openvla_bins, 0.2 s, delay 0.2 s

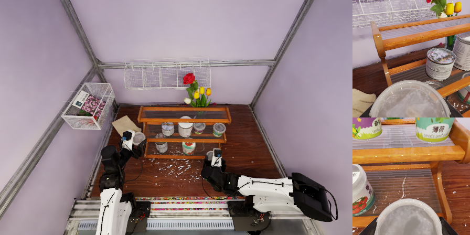R 202 222 819, 4 -49 87, 100 5 -2, 64. L -189 108 741, 41 -57 71, 90 34 -25, 64. Camera 891, -1 -64 -77

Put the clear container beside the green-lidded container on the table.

147 129 128 128 138 141 149 124 133 127 129 115 114 147
